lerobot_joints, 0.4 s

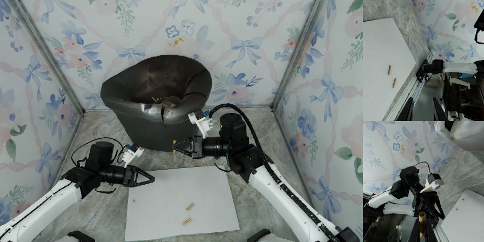R joints 27 68 64 -15 -52 38, 245 -35 346, 16 97 -20, 55 -25 -79, 6. L joints -22 65 44 -23 59 -30, 197 66 218, 0 -94 -34, -34 -32 88, 25. Camera -115 -73 876, 66 3 -75, 0 -100 -4
{"right_j1.pos": 26.9, "right_j2.pos": 68.1, "right_j3.pos": 63.8, "right_j4.pos": -14.5, "right_j5.pos": -52.3, "right_j6.pos": 38.5, "right_grip.pos": 7, "left_j1.pos": -22.0, "left_j2.pos": 64.6, "left_j3.pos": 44.3, "left_j4.pos": -22.5, "left_j5.pos": 59.2, "left_j6.pos": -30.4, "left_grip.pos": 27}

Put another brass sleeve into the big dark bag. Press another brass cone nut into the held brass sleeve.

{"right_j1.pos": 27.2, "right_j2.pos": 74.9, "right_j3.pos": 81.9, "right_j4.pos": -38.4, "right_j5.pos": -41.3, "right_j6.pos": 22.3, "right_grip.pos": 0, "left_j1.pos": -23.1, "left_j2.pos": 69.3, "left_j3.pos": 49.6, "left_j4.pos": -42.7, "left_j5.pos": 47.6, "left_j6.pos": -15.4, "left_grip.pos": 27}
